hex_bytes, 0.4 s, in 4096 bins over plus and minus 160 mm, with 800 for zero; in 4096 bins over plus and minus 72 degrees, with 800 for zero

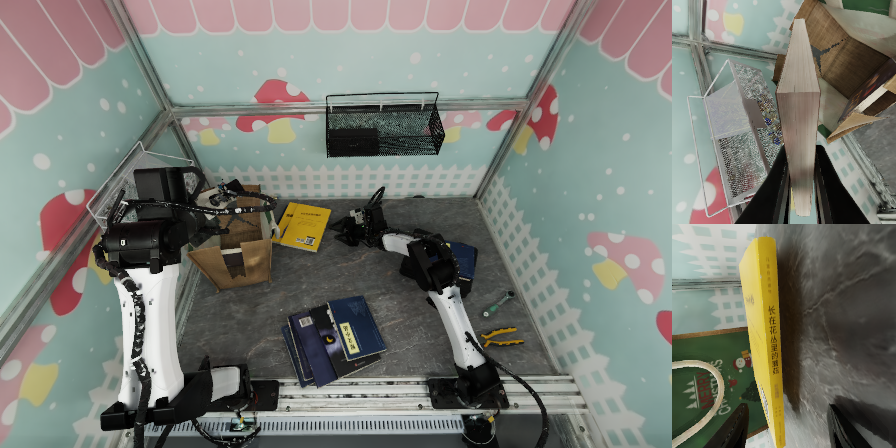R -8 853 668, -88 38 28, 36 93 -12, 54. L -300 468 424, -17 62 77, 58 69 -43, 14. Camera 890, 0 77 64, 100 0 0

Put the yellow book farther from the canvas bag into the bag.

83B8459228017E67F56BE76F8CAA386C975C7F7FFF
